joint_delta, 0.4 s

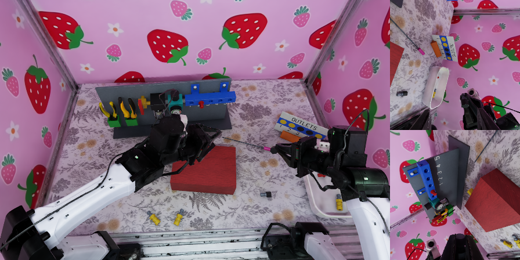R joints -3 46 54 -53 -31 81, 235 -234 259, 66 48 -58, -63 -6 -78, 13. L joints -48 75 60 -7 12 -86, 263 -37 281, 45 -81 -39, 21 -33 92, 48. Camera -90 42 874, 55 -4 -84, -5 -100 1

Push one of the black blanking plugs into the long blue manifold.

R667516365955550667487 L485537527548469486501
